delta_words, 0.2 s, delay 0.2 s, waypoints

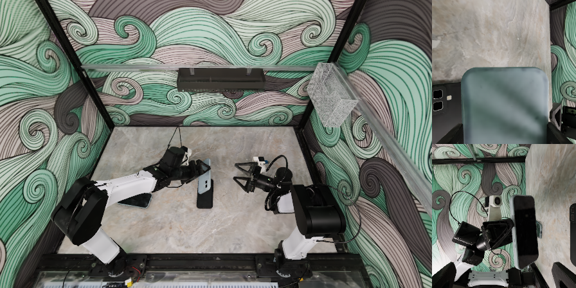R 89 707 445, -91 1 41, 0 100 -3, 92. L -55 746 476, 68 59 43, 66 -75 -2, 74. Camera 883, 0 76 65, 100 0 0

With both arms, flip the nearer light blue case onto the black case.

R right 2 cw 1 open 1 L down 41 near 10 ccw 2 tipleft 25 close 18
